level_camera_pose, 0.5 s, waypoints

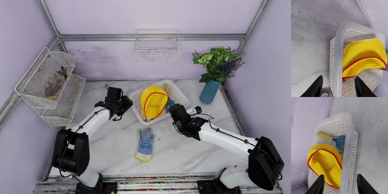R 177 717 478, 3 59 81, 41 73 -55, 55. L -103 733 539, 36 72 59, 68 -63 37, 54. Camera 877, 0 77 64, 100 0 0
R544679370503559581541573445055 L474683385536572559568437537054

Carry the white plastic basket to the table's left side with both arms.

R542683370504565576535571438054 L475684385535573558568437538054
